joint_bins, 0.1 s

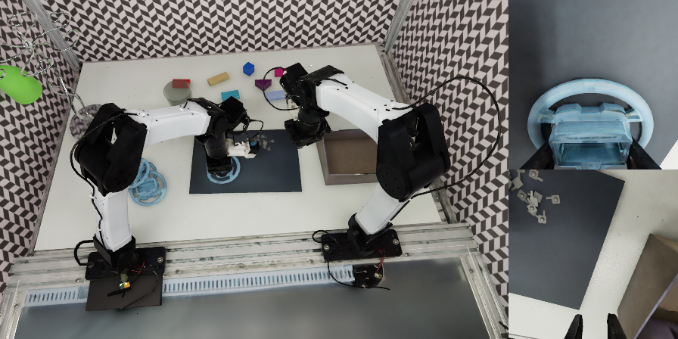R joints 25 91 70 -64 1 10, 266 -181 109, 5 1 -100, 26 -97 1, 19. L joints -45 114 78 -52 -1 41, 263 52 24, 1 0 -100, -100 -9 -1, 59. Camera -182 -31 836, 46 -1 -89, -7 -100 -2

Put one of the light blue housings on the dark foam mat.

128 128 128 128 128 128 54 128 128 128 128 128 128 143
